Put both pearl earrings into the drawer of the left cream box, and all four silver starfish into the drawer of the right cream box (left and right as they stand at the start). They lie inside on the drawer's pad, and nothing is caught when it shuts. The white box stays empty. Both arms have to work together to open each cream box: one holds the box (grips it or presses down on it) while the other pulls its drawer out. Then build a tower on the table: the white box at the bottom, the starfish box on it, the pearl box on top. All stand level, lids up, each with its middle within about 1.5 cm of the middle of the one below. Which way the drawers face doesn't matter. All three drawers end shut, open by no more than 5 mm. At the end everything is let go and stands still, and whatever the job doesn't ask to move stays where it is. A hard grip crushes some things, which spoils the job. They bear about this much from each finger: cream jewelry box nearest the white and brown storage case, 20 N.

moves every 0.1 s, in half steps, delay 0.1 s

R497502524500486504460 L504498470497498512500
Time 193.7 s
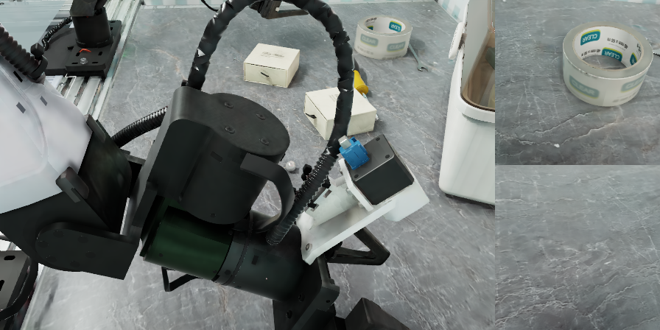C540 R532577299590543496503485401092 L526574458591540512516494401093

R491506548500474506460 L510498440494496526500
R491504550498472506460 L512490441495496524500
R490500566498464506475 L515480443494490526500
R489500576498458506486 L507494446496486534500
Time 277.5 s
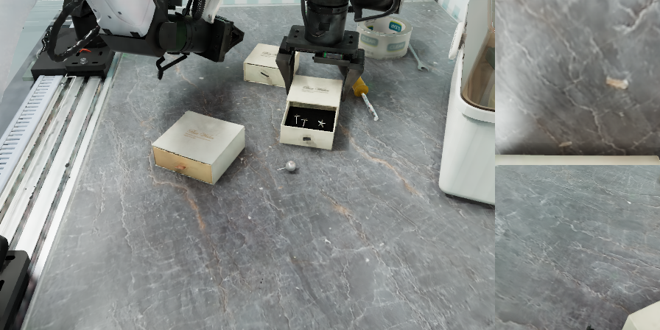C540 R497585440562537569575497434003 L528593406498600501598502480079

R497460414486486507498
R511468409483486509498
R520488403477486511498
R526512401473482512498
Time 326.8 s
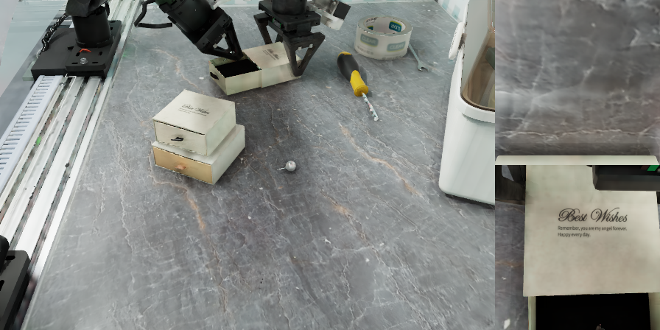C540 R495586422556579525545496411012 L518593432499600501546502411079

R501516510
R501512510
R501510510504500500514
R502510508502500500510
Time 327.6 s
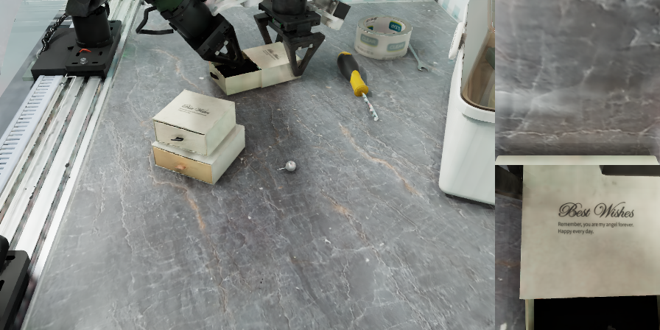C540 R496588423556579525545496411022 L518593432499600501546502411079

R502496506
R502494504
R502494504
R502494502
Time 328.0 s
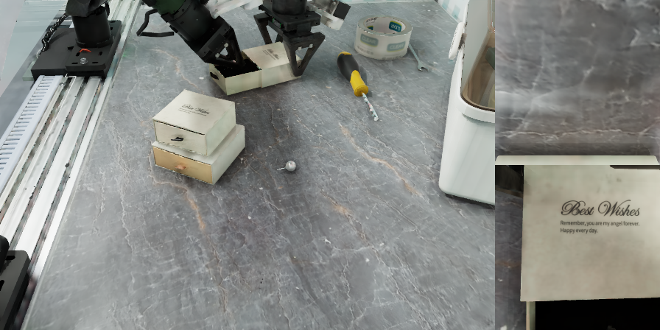C540 R496589423556579526545497411022 L518593432499600501546502411079

R500496502
R502494502
R500496502
R500496502
R500496502
R502496502
R500496502
R500496502
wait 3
R498474498
R498448498
R496426496
R494412494
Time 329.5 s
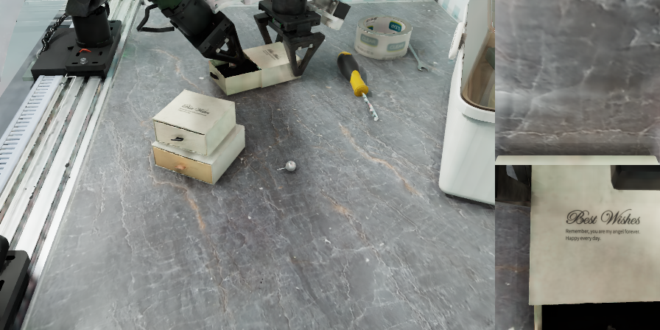C540 R496586424556579526545497411022 L518593432499600501546502411079

R500418462500496500508
R506424432500490500508
R511436411498488500500
R521452409500484500500
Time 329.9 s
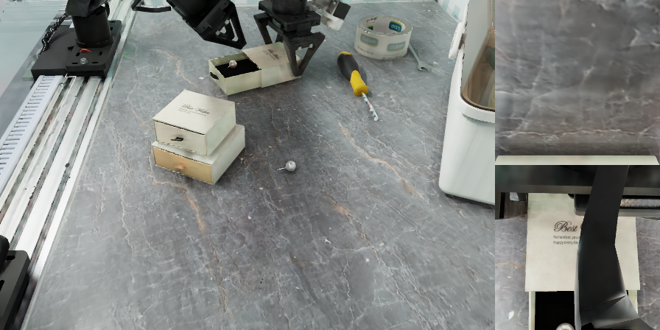C540 R497576416554580526547497412030 L518593432499600501546502411079

R523468417502482498500
R519480421502478498500
R518486425504478498500
R520486429506476498500
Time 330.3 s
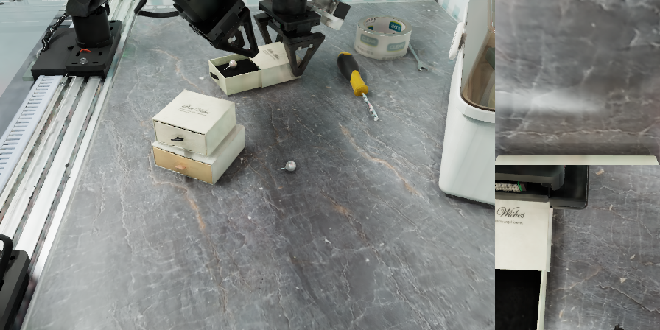C540 R502574401552581528552496415030 L518593432499600501546502411079

R522488433508476496500
R522490433508476496500
R520492433506474496500
R520492433506474496500
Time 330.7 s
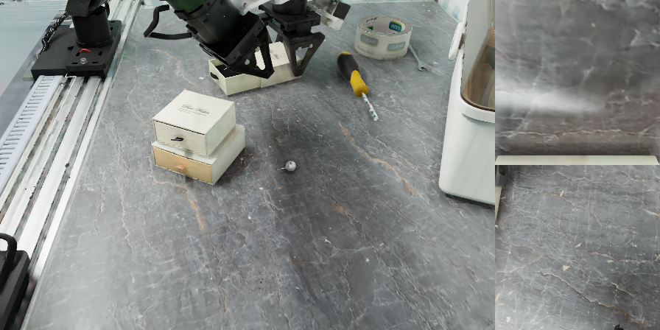C540 R507575387549581532558497419030 L518593432499600501546502411079

R518494433506474496500
R516496431506474496500
R512500433506472496500
R504508432506472494500
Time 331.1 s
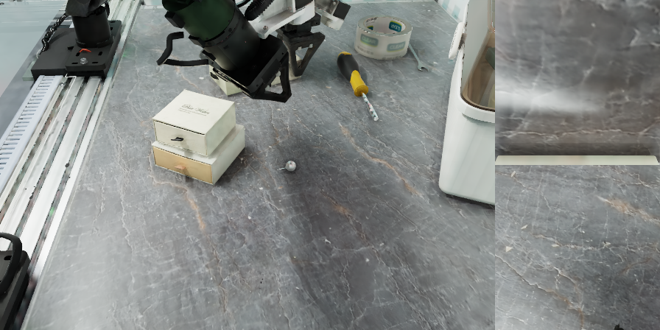C540 R512577373546581536564498423030 L518593432499600501546502411079

R498516436506472494500
R491520441506474494500
R490510465506476494500
R487506475506480494500
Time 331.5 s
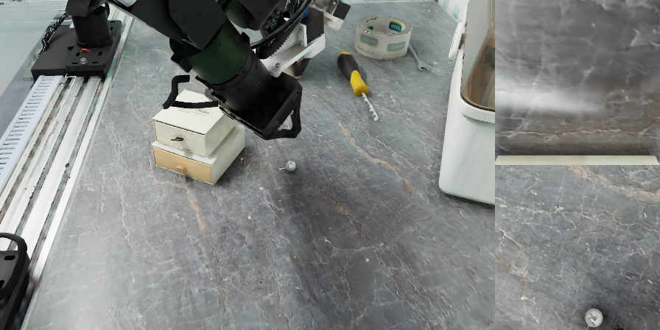C540 R513582361543582539569498427030 L518593432499600501546502411079

R485506483508480494500
R483510479506484494500
R483512479506486496500
R485506487506488496500
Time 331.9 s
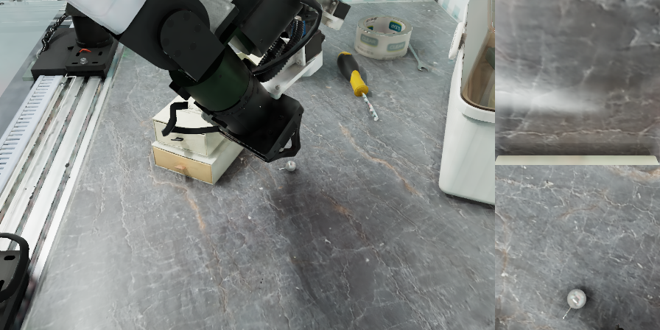C540 R512584357541581541572499431030 L518593432499600501546502411079

R487502489506490496500
R487500491506490494500
R485502491504490496500
R485502489504490496500
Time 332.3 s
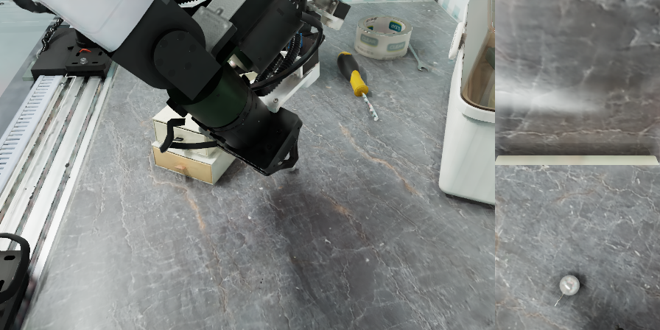C540 R512586355540581543574499433030 L518593432499600501546502411079

R487502489504492496500
R488500493504492496500
R488498499504494498500
R488494503504494498500
